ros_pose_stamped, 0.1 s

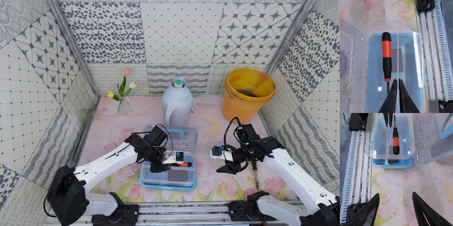R 169 -154 157, 4 61 -79, 100 -5 1, 60. L 163 70 134, -4 -49 -87, -100 8 0, 2. Camera -133 69 885, 63 -1 -77, -1 -100 0
right_pose: {position: {x: 0.1690, y: -0.1537, z: 0.1572}, orientation: {x: -0.684, y: -0.653, z: -0.239, w: 0.220}}
right_gripper: {position: 0.0605}
left_pose: {position: {x: 0.1626, y: 0.0703, z: 0.1340}, orientation: {x: 0.657, y: -0.709, z: 0.172, w: 0.190}}
left_gripper: {position: 0.0019}

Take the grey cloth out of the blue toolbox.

right_pose: {position: {x: 0.1691, y: -0.1537, z: 0.1572}, orientation: {x: -0.685, y: -0.653, z: -0.238, w: 0.219}}
right_gripper: {position: 0.0601}
left_pose: {position: {x: 0.1644, y: 0.0689, z: 0.1393}, orientation: {x: 0.658, y: -0.707, z: 0.179, w: 0.188}}
left_gripper: {position: 0.0000}
